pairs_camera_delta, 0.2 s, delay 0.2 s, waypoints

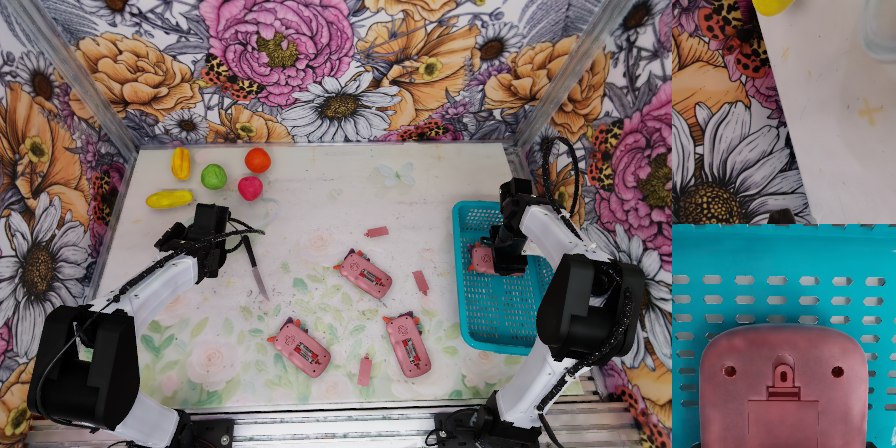R 408 88 875, 24 47 85, -8 88 -47, 67. L -382 42 807, -77 -11 62, 42 64 64, 0. Camera 843, 1 -48 -88

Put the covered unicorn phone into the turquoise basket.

R: position x=+1 y=+8 z=+4 rotation rx=-1.7 ry=+1.3 rz=-0.2 grip=-40 | L: position x=+0 y=+0 z=+0 rotation rx=-0.1 ry=-0.1 rz=+0.3
